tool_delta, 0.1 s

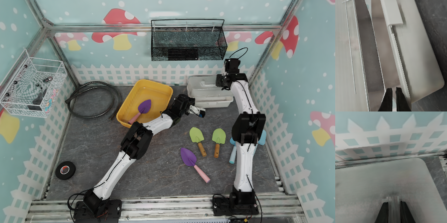R 337 774 756, 7 74 66, 100 -2 -9, 17. L 172 858 680, 56 35 76, -20 94 -28, 6. Camera 940, 2 82 57, 100 -3 0

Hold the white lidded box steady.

R500500500500500500483 L499503500498499500501
